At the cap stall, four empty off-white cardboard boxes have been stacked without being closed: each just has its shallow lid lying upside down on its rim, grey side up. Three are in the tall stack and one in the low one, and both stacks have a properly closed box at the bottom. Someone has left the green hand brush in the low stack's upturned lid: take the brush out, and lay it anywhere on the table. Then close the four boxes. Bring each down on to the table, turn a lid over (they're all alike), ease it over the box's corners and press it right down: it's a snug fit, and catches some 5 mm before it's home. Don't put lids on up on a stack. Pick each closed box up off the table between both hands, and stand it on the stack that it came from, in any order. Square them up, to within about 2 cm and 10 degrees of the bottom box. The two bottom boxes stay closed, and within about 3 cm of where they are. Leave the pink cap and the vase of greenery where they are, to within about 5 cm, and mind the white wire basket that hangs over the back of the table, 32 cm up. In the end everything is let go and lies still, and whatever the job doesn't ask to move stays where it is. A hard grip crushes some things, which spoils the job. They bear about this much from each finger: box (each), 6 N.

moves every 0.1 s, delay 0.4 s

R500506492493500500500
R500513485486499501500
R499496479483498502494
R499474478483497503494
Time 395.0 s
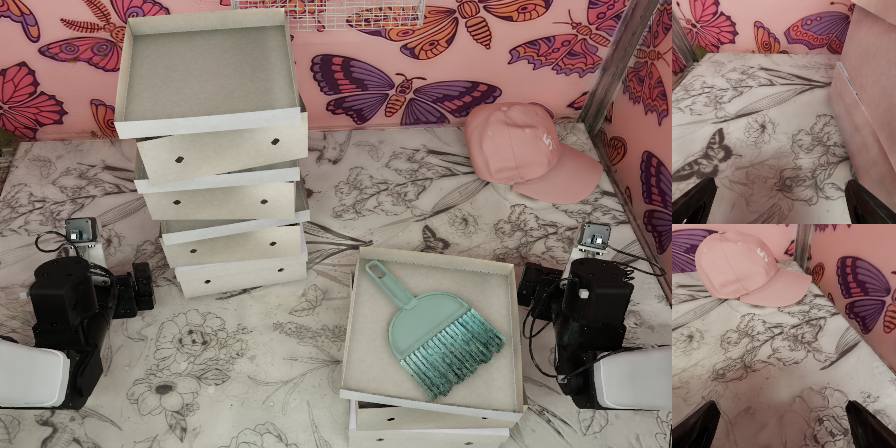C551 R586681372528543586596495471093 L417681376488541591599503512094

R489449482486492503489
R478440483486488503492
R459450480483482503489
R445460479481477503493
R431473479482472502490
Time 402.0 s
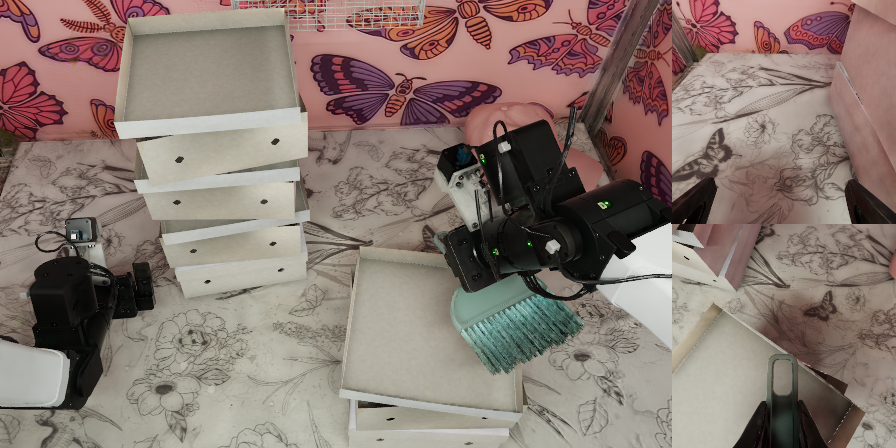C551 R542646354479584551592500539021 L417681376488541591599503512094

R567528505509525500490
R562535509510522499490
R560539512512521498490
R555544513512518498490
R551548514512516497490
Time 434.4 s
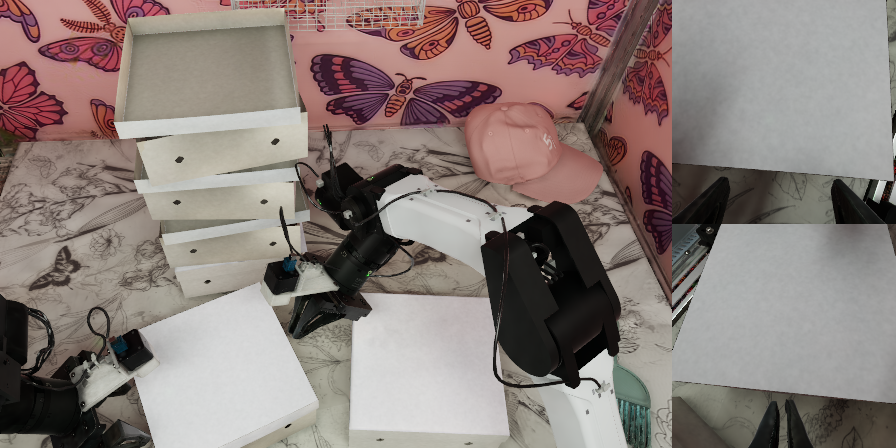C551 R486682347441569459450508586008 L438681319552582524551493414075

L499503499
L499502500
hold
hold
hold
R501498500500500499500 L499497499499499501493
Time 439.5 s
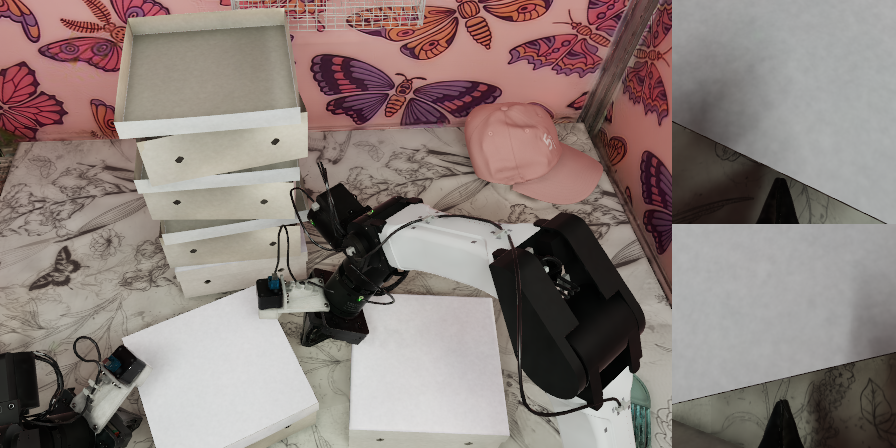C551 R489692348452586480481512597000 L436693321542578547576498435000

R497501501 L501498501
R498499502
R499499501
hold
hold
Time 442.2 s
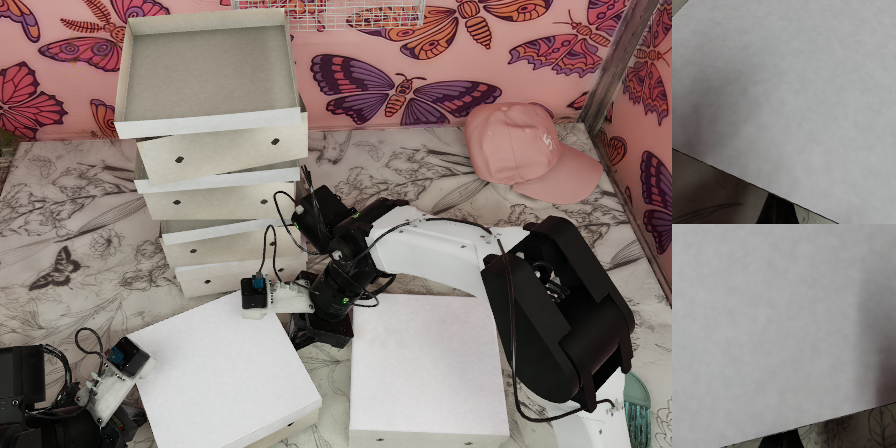C551 R485688345451585478486517598000 L439684322545575547577494436000

R535450480494510515500 L544442527509496487500
R542462484494509514500 L553449531509496486500
R545469486495508513500 L557450535510494484500
R548475490496507512500 L562453537510494484500
R549479491497506510500 L565453539511494483500
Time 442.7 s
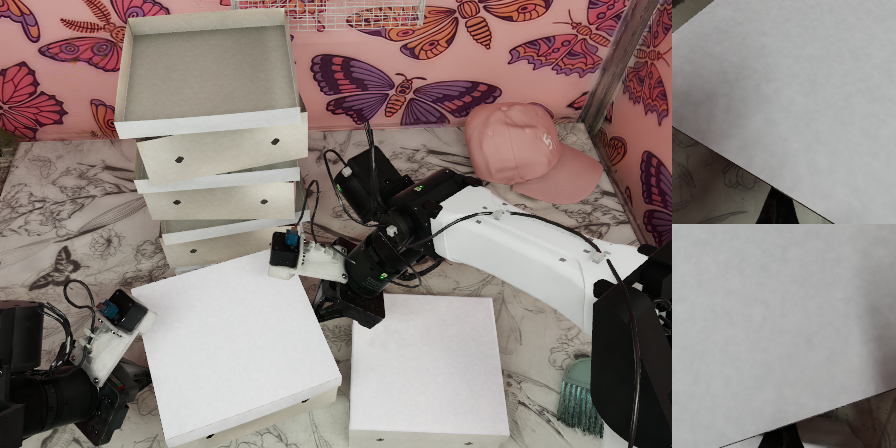C551 R495667344442581490502514599000 L447666325551570550575492435000

R549482494498506510500 L566454541511494483500
R549485495498506509500 L567454542512495483500
R549487497498506508500 L567454542511496482500
R548489499498506508500 L568454542511497482500
R547488502498507507500 L567455543511498482500
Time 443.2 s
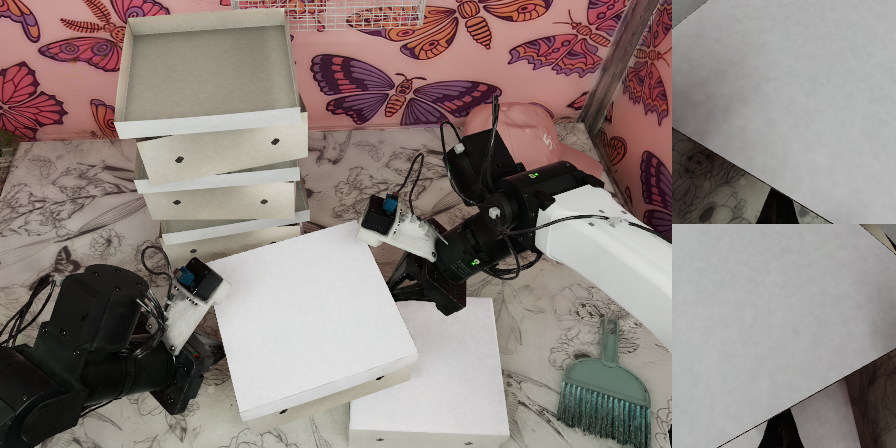C551 R517658347434575499520518596000 L469661331558567546572486432000

R545486506499508507500 L567458542510499483500
R543486512500509506500 L565460544509499484500
R542489515499509506500 L563461546508499485500
R539492518498509506500 L561463549508499485500
R538493521498509506500 L559466548507500486500
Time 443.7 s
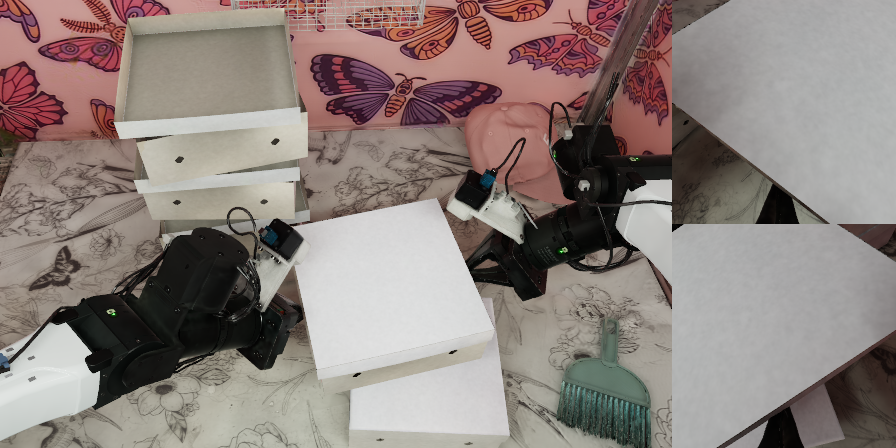C551 R541655353431572511536521591000 L492659343562563546570481432000

R535494525499509505500 L558470549506501486500
R534494528500509504500 L556472550506502487500
R531497531501508504500 L555476551506502487500
R529501533500508504500 L554478551507502486500
R527512534500507504500 L551486550507502486500
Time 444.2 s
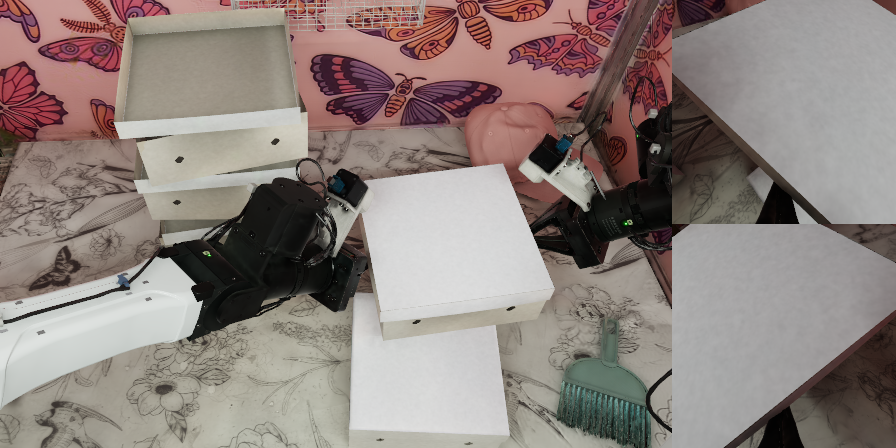C551 R561653366433571524551521583000 L511656360566558548570477432000

R525520534501507504500 L550493547507503486500
R519533530501506504500 L546505541507503487500
R515541527501504503500 L543513536508504488500
R508545520501503503500 L537520526507504489500
R504549513499502504500 L533523520507504490500
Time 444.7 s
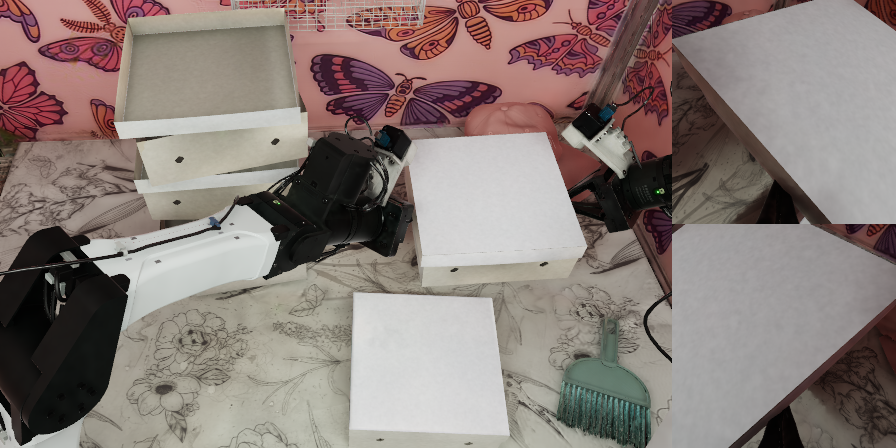C551 R577655382437570534562518577000 L527658380569554549569473433000

R499545505498501504500 L527516512507504490500
R496539502498500504500 L525507509508504489500
R494533499499499504500 L523499508508504489500
R493530498499499504500 L523498507508504489500
R492530496498499504500 L522501504507504490500
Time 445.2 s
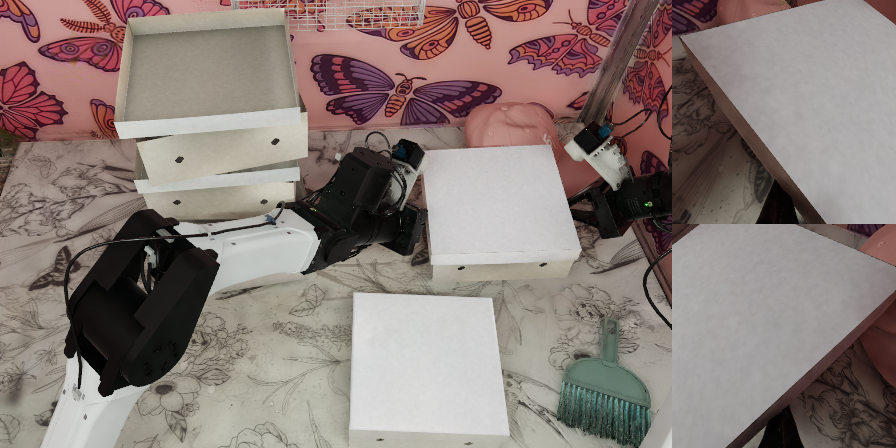C551 R584672392439570538566518573000 L534678392569554549569472433000

R491530494497499504500 L522504502506504491500
R491526493496499504500 L520501501506504491500
R490523492496499504500 L520498501506504491500
R492520491496499503500 L517496502506503492500
R493519490496499503500 L514497502506502493500
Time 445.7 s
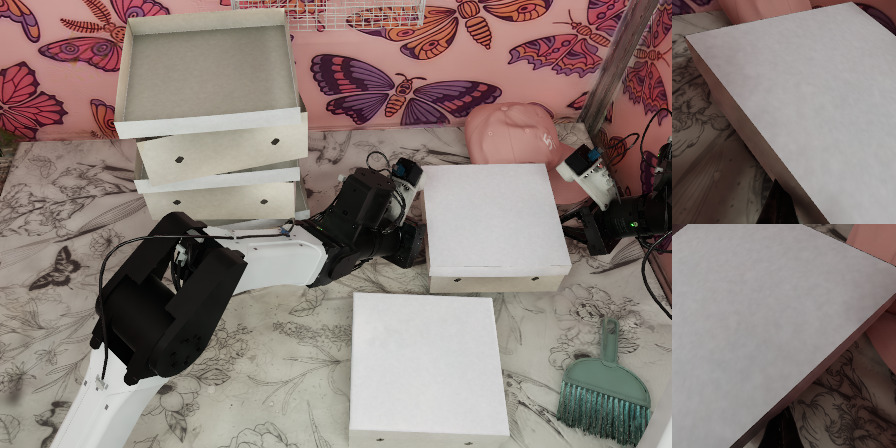C551 R585684394440569539567517572000 L535688395569552550569471433000

R499516488495500502500 L507497506505500495500
R504514487494500500500 L499499509504498497500
R507506487494501500500 L495495510503498498500
R510499487495501500500 L490491510503498499500
R511492491497501499500 L493484508503498498500
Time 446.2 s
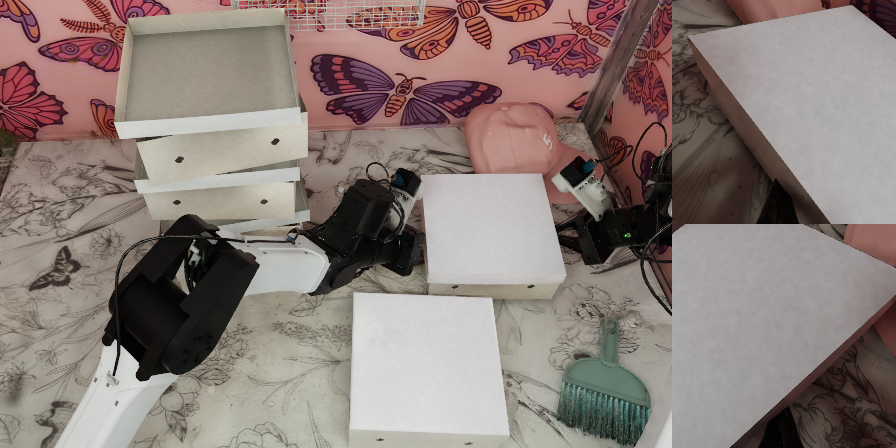C551 R586690394440569540567517572000 L536693395570552550569471434000

R511487495 L495476509504498497500
R509490496 L497472510505498497500
R506494495 L499472509505498497500
R505497493 L499476509505498497500
R505498494 L498481509504498498500
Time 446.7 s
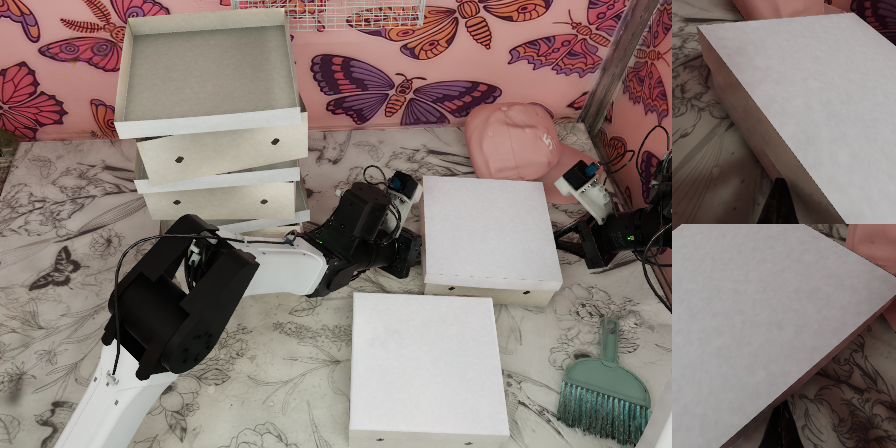C551 R586690392439570537567521571000 L534694395570552549569471434000

R506498494 L498482509504498498500
R506498495 L498482509504498498500
R505498496 L498482508504498498500
R504498497 L499485507504498498500
R502497498 L500490505503499499500
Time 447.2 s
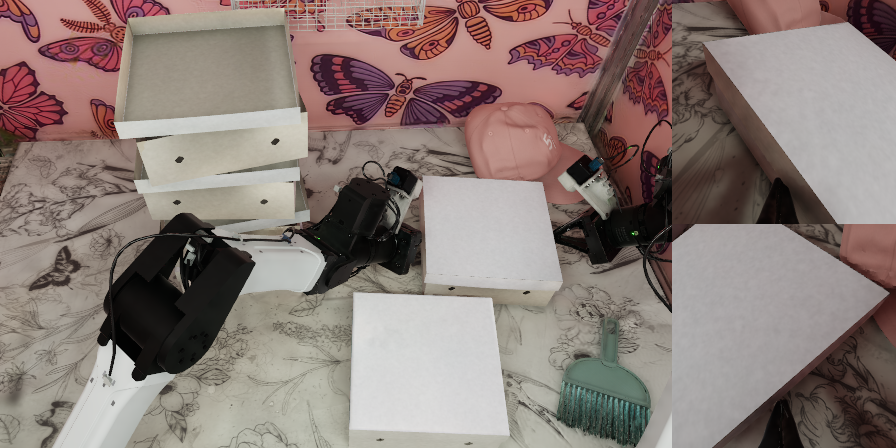C551 R587688393439570537567521571000 L534692395570551550569471433000

R501497499 L501496503
R501497499 L501499502
R500496500 L501499502
R500497500 L501499502
R500498500 L501499501
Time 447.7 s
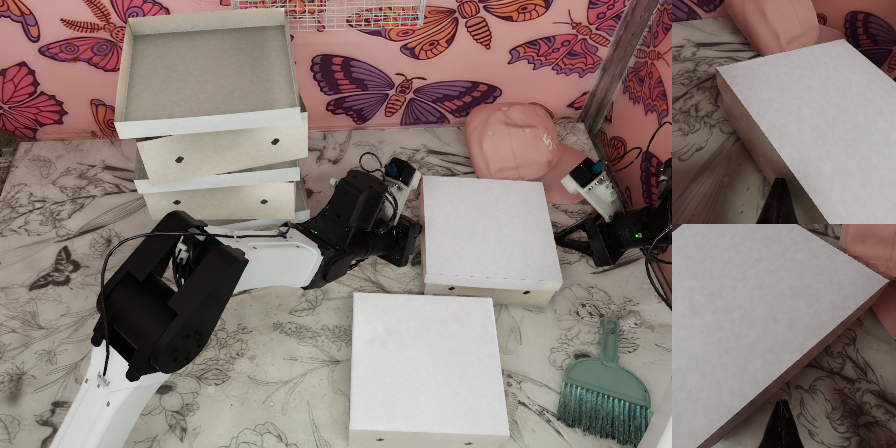C551 R588689392440571536568521570000 L534688397570549551569471433000

L501499501
hold
hold
hold
L500502500
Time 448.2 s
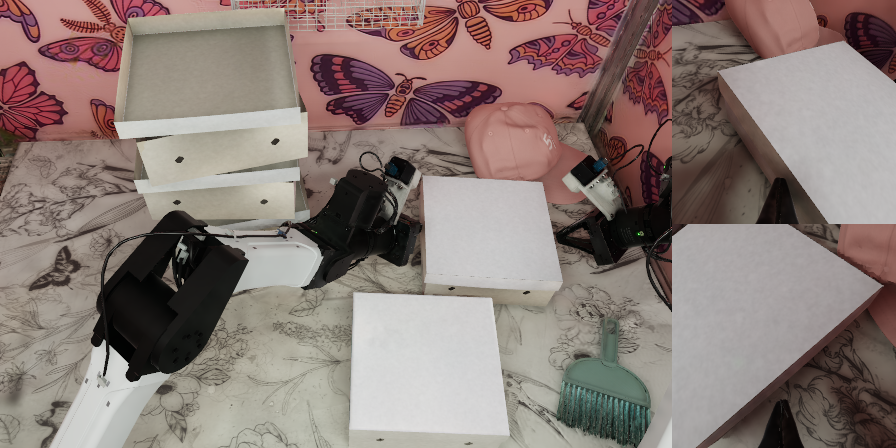C551 R589688392441571537568520571000 L534687397570548552569472433000

L500503500
R501498502502502499500 L498498494500501499500
R504495504504503498500 L496494488
R504486506507505497500 L485483471500502499500
R505476509511507496500 L476471455499503500500
R501469509513508495500 L468458446499504499500
R497465510513507495500 L465450446501504498500
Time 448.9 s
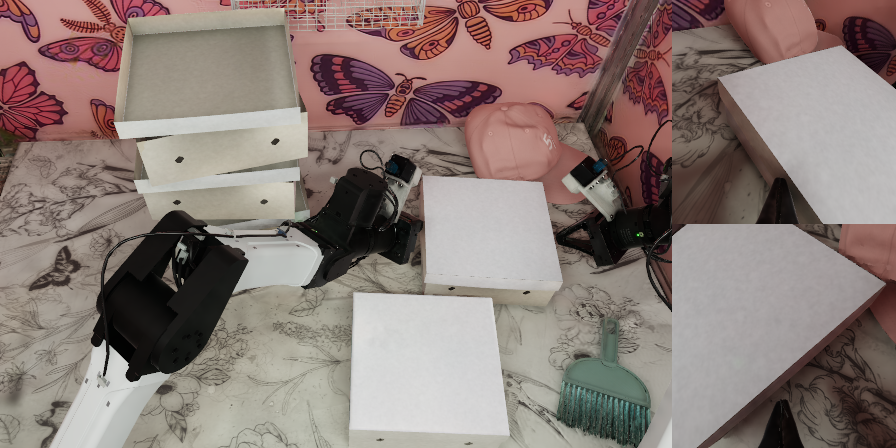C551 R588688391440571537568520570000 L534687397571547553569472433000

R491464512513506496500 L459456447500504498500
R486466513513504497500 L454467447498504499500
R476467513512502498500 L448475450496503501500
R471467513512500498500 L444479453494501502500
R466465514513499499500 L438481461493499502500
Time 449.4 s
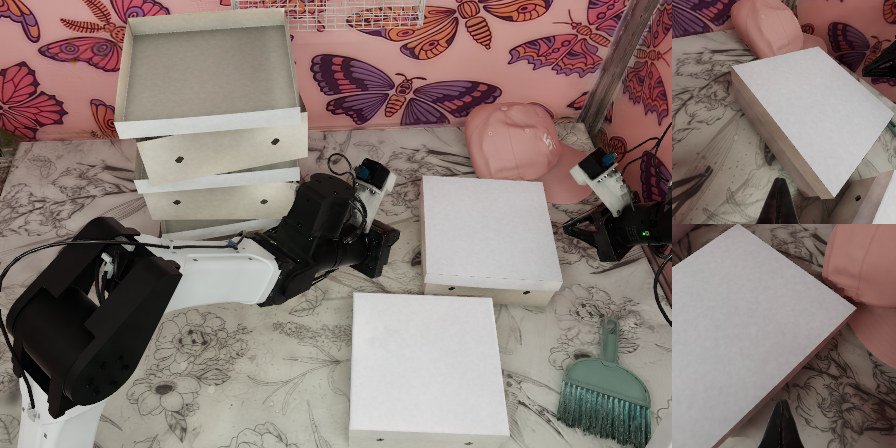C551 R589679391447569549574509567000 L521672382571547552568472433000

R464463514513498499500 L435483464493497502500
R459462515513497500500 L433488467492495502500
R456461516513496501500 L433491469492494502500
R450461516512494502500 L433491476492492501500
R446460516512493502500 L434492481492491501500
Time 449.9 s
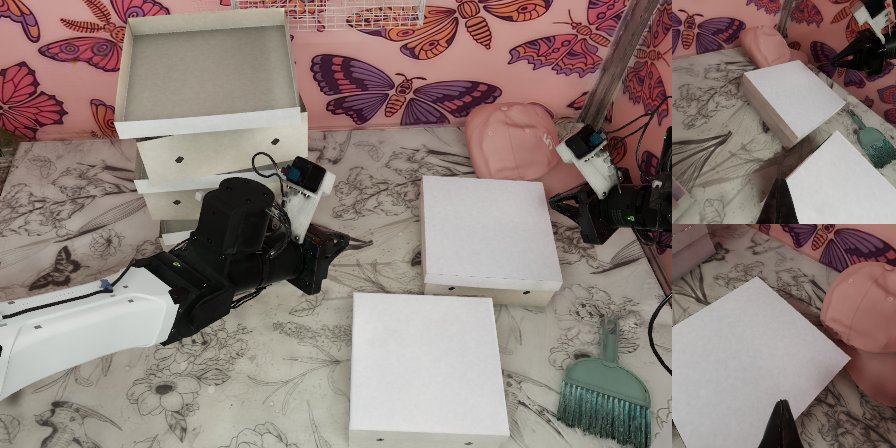C551 R578666392448562558573497568000 L501653365573542554567470432000

R441458517512492503500 L435492488493489500500
R438452520513491503500 L437493493494488499500
R436446522514490504500 L441491503495488498500
R434445522514490505500 L445486510498488497500
R431452522512490505500 L453481519501490496500
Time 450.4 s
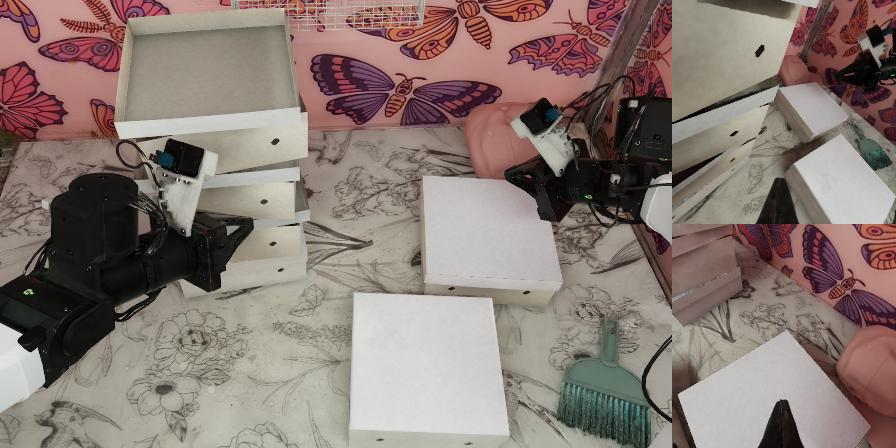C551 R558654394441554559566490575000 L472635358565535567576468443000

R429461522509490506500 L459479524503493496500
R428469523507489506500 L467482534504497496500
R427472523506490506500 L472483542505500496500
R429472523506490505500 L482487548505504497500
R431472521505491505500 L488488551506507497500
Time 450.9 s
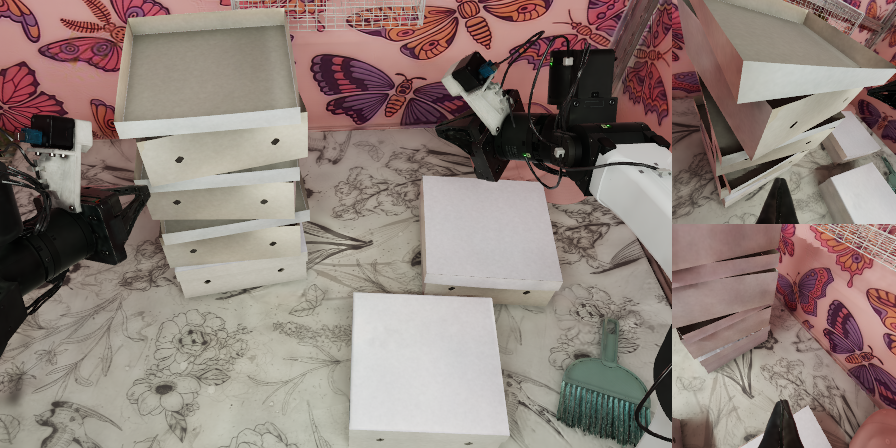C551 R531634398428542555552481583000 L444625363548530582586467462000

R441482520503493504500 L498492547505508498500
R451492519502496503500 L505498542504507498500
R465504517 L511502528502506499500
R474510516499500501500 L514504520501505499500
R483510513 L512504510500504499500
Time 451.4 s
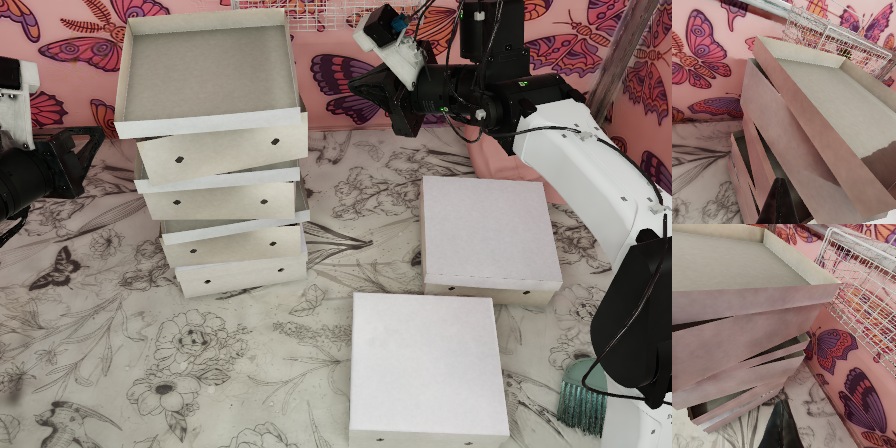C551 R499619403416532544538474589000 L430620384545524586587465464000

R489507511 L510504505499503499500
R492505509 L506504503
R492503508 L506505502498502499500
R492503508 L505506502498502499500
R492503508 L505507502498502499500
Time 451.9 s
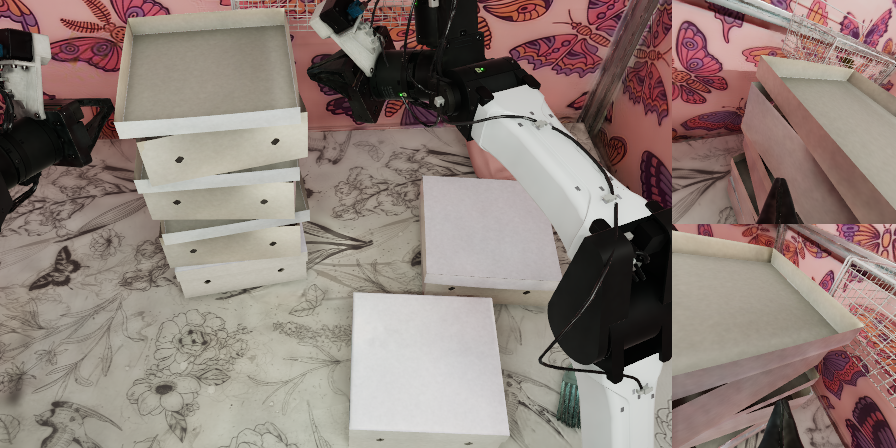C551 R491620406415531542535475590000 L431620391548522585585466461000

R493504506 L504506502498502499500
R494503504 L503505501
R497499503 L503502500
R499495502 L502500499
R500496501
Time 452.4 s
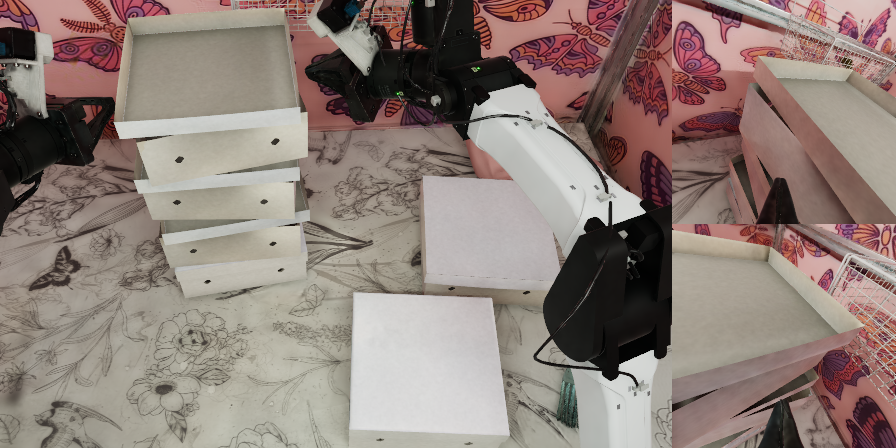C551 R490621407415532543536475590000 L432620392548522585585466460000

R500497501
hold
hold
hold
hold
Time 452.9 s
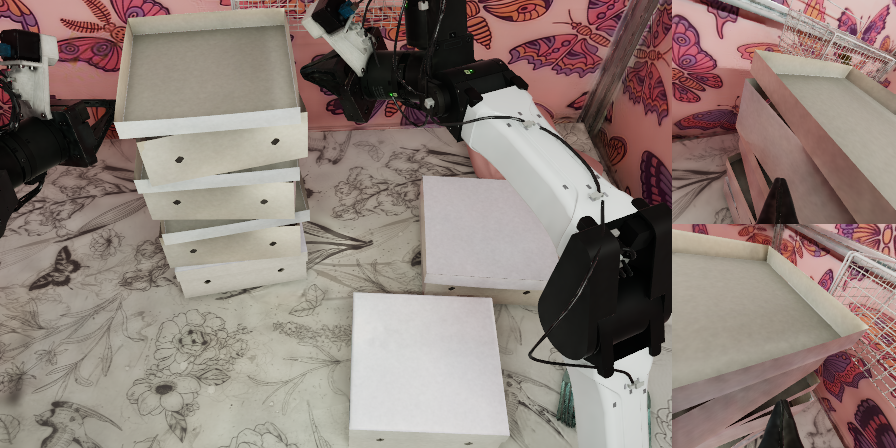C551 R489621408415531543537475590000 L433621392550523584584465459000

hold
R499501500500501500500 L501500501
R497500499 L503499503500499499500
R492501496499500501500 L509499503500500499500
R486501492 L514499503500501499500
R482502488498496501500 L515500501500503500500
R481504484498494501500 L514500499499504500500
R487500486498495500500 L511496499
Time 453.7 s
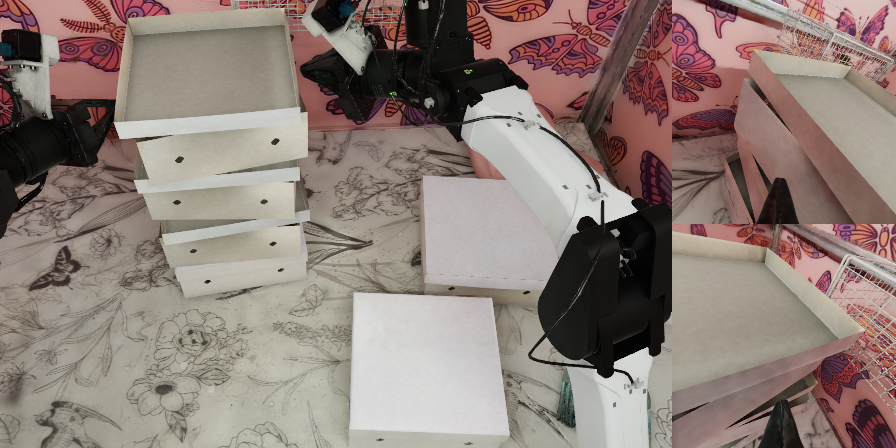C551 R489620408415530544537475589000 L433621392550522583584465459000

R489495485498494501500 L512493498
R495488483498495501500 L516486496
R501482481499494501500 L521481495499503499500
R514479477500495501500 L533479492500504498500
R524474472501495502500 L543481489501505498500
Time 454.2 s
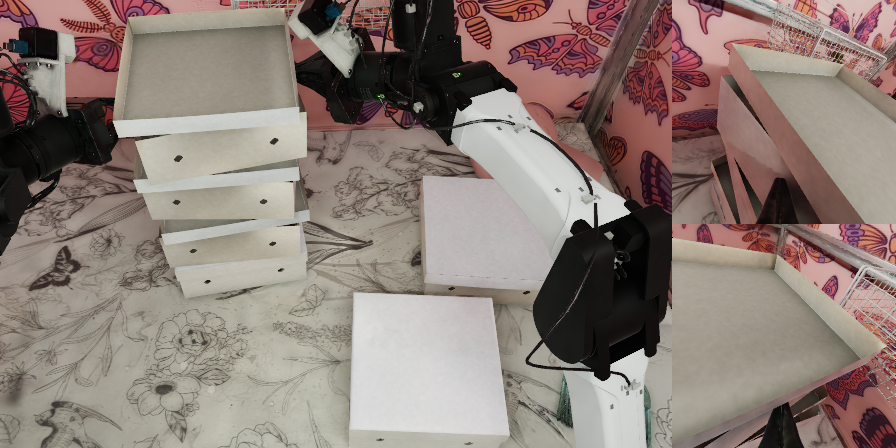C551 R485620406414530543536475590000 L437621393552523582583464457000

R535474464502495502500 L553489486500505498500
R541474457503494502500 L557491485500505499500
R543478454503493502500 L559490484501505499500
R542483455503492503500 L559490484502505499500
R541487457502492503500 L559490485502505498500
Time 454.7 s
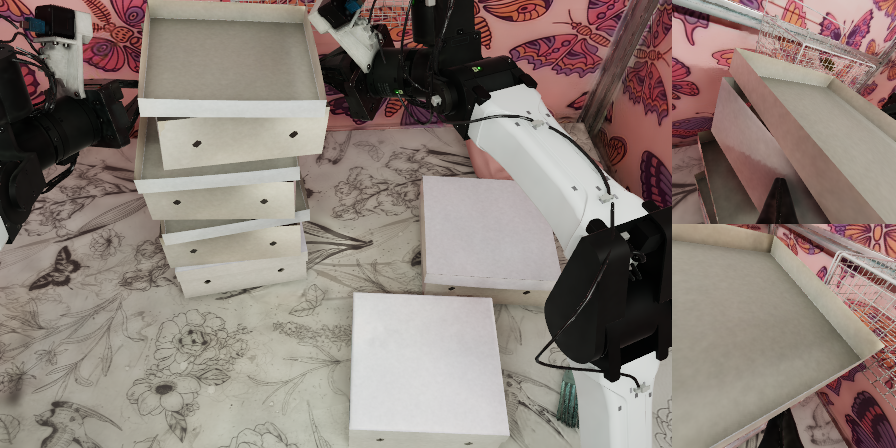C551 R493619407417532546541477589000 L446615393553522582582464456000

R541490459502492503500 L559490487502504498500
R541491460503492502500 L560491490502504497500
R542492459502492502500 L561494492502504497500
R541494459502492502500 L561497493502505497500
R540497459502492503500 L560497493503505497500
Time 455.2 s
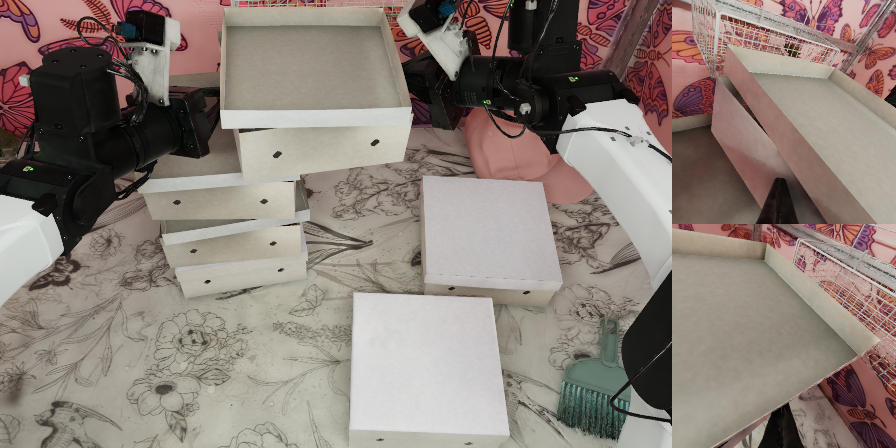C551 R518616400421532552547478585000 L470614388559523577579464450000

R539503459502493503500 L560499492503505497500
R539506461502493503500 L560499492504505496500
R538511464502494503500 L560503493504506496500
R537514468503495502500 L560507494505507495500
R534522472503496502500 L558514496505507495500
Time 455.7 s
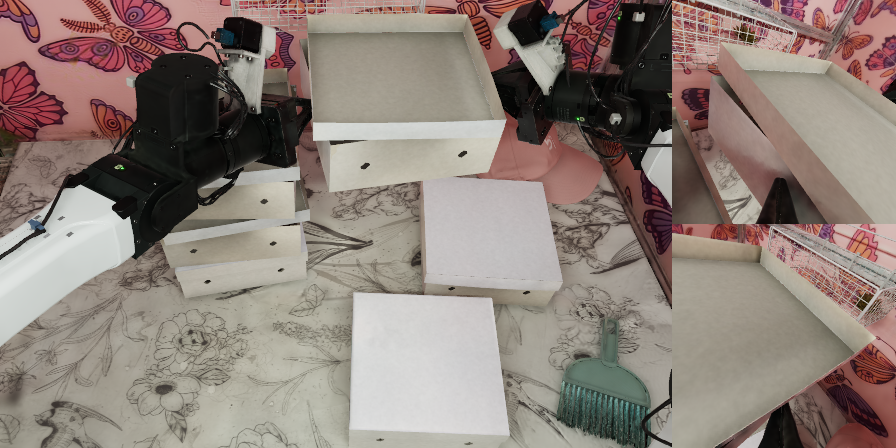C551 R544615395425531558553475581000 L495616385566523572574463444000

R532525476503497502500 L556518497505508495500
R527530481504498502500 L551523502505508495500
R524533488505498502500 L547525506505509495500
R518540495505498503500 L540529510505509495500
R515545501504498503500 L537532511505509494500
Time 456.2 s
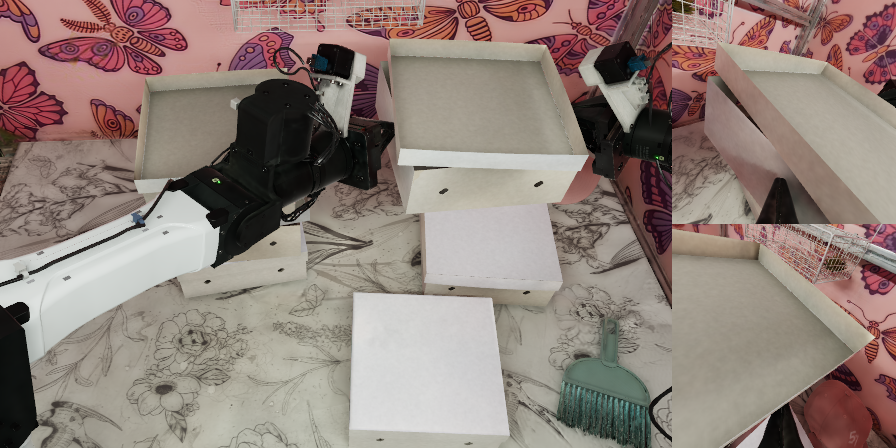C551 R568624390430531564559474576000 L519624383572522566568463437000

R509551503503498503500 L532536510505509495500
R505552504503497503500 L529537511505509495500
R499548501502496503500 L523533509505508495500
R494544500502496504500 L520528506505507495500
R491537497501495504500 L516521501505507495500
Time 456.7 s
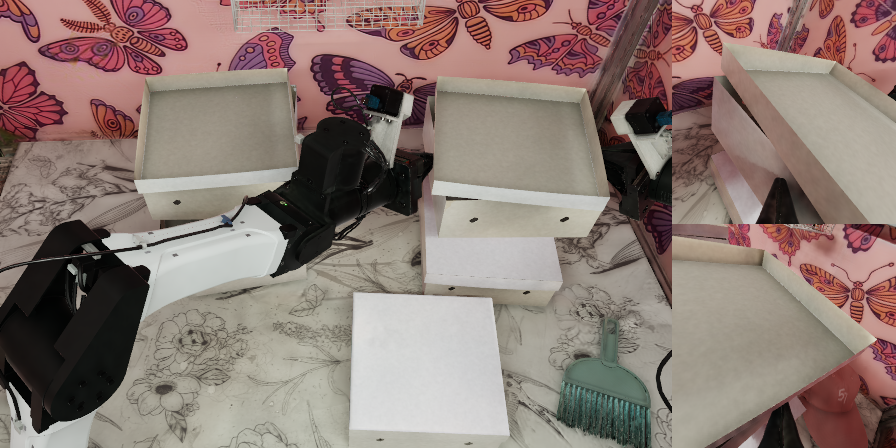C551 R582641390436531571565473571000 L533643390576522561564463433000

R490533495501495504500 L515515499505506495500
R489527494500495504500 L514509496505506495500
R487523491499495505500 L513505495505506495500
R487520490498495505500 L511502495505505496500
R487518490498495505500 L510502495504505496500
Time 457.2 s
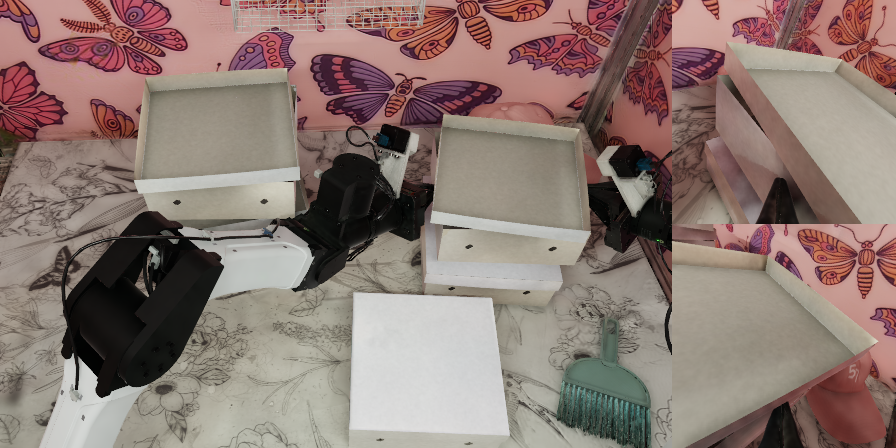C551 R586661393438531572567473569000 L537664395578524558563462432000

R491517490497497504500 L505501498503503498500
R495515489496498504500 L500501501503501499500
R501509488496499503500 L494499504502500499500
R506505488496499503500 L488498506502499500500
R508501489497499503500 L487497505
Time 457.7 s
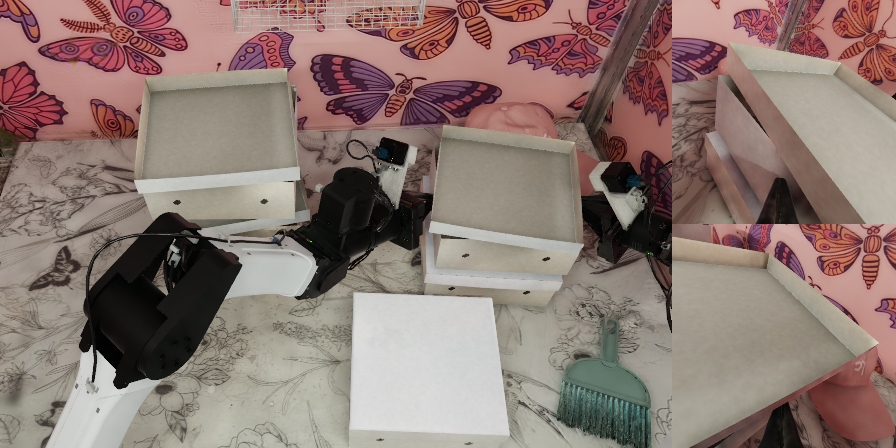C551 R587668394438530573567472569000 L537670397578522558562462431000

R510497491498499502500 L485495504
R505496493 L486495504
R500498493499498503500 L489493502
R496500492498497503500 L493490500
R496501492498497503500 L494490499
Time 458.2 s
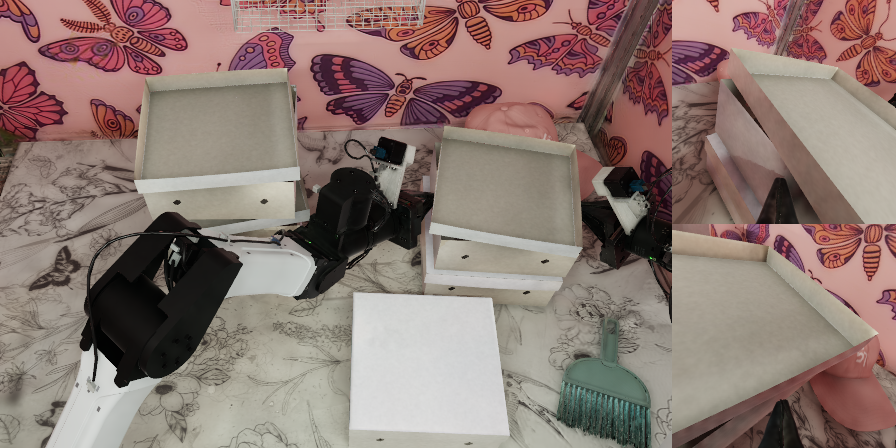C551 R589669393439531573568474568000 L536670397579521558561462431000

R496501492499497503500 L494490499
R496500493499498503500 L494490500
R497500494499498503500 L495490501
R498500494 L496493501
R498500496 L497499501
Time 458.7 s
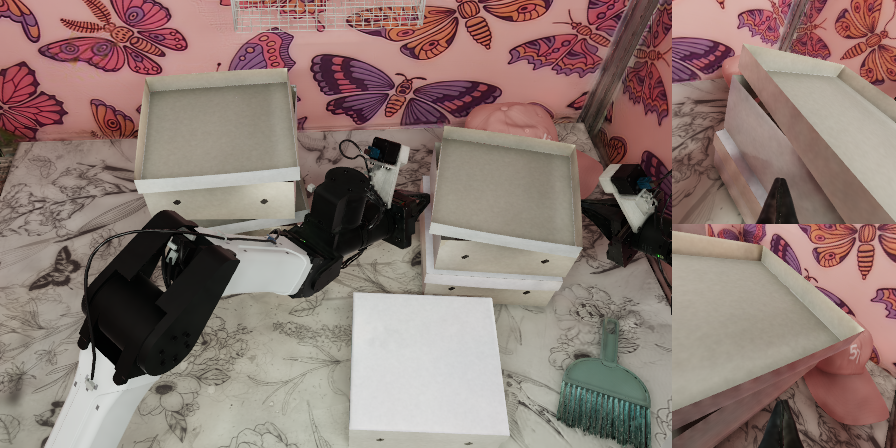C551 R591669393440532573568474568000 L535671398578522558562462431000

R499500497 L498503500
L499504501
L499503501
L500502501
L500502501
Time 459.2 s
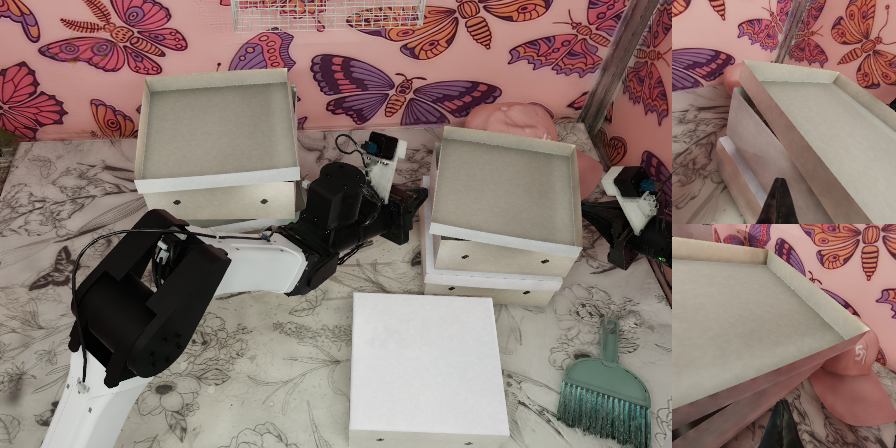C551 R590669392437531572568476570000 L534668398578521559562463430000

L500502500
L500502500
L500502500
hold
hold
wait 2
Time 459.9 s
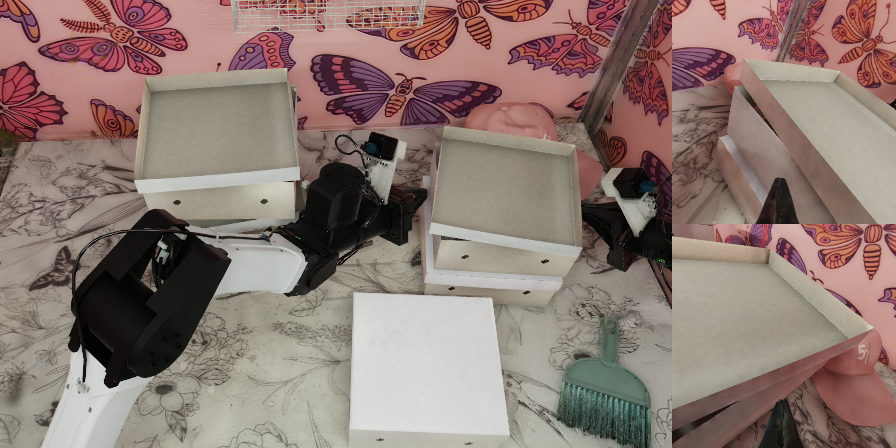C551 R590669391437531571568477570000 L533668398578521559562463430000

hold
R504497500499504499500 L499501494501501499500
R508496499497508500500 L498499488503502498500
R514487494495516500500 L487502470504504500500
R518480492493522500500 L480497454505505501500
R516473491494524501500 L469487443507507503500
R512469493495525501500 L464476444508508503500
R504473495496523503500 L458470449508508504500
R498477497496520504500 L453469455507507506500
R489479502498516505500 L448470462506505508500
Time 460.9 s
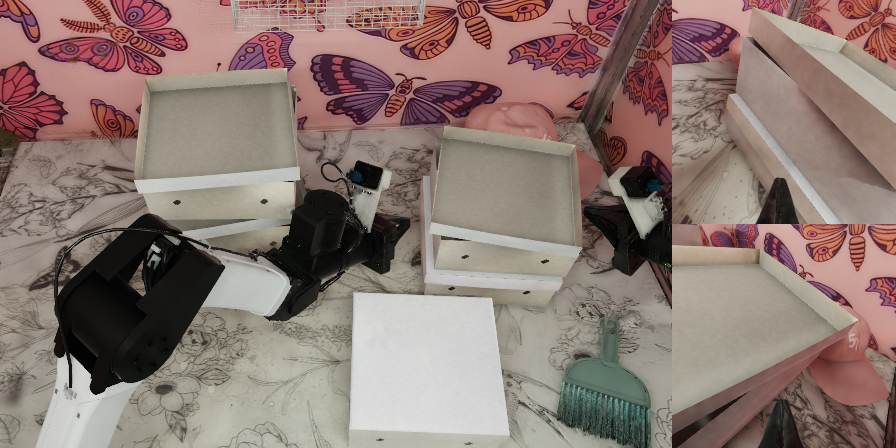C551 R592665388446534577576479562000 L526676388577527557563465431000

R483479505499514505500 L442473470504503511500
R478480507500511505500 L440475476503501513500
R475480509501509505500 L440478478501501514500
R472480511502507506500 L440479482500500515500
R469482512503506506500 L440482484499500515500
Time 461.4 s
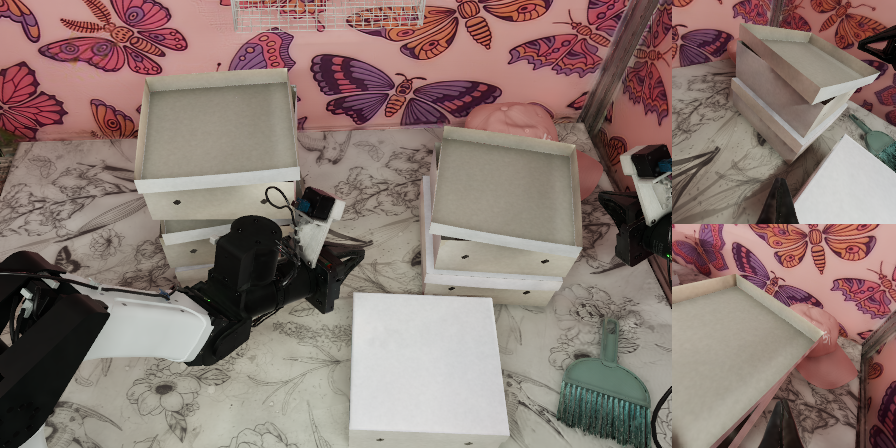C551 R590653383463535586587482545000 L506664368579529554561474425000

R464483513504504506500 L441483489499499515500
R460482514504502506500 L443479493499499515500
R455481516505500507500 L444471500501499515500
R451480518506499507500 L445466504503500514500
R445479521507497508500 L446470510504501514500
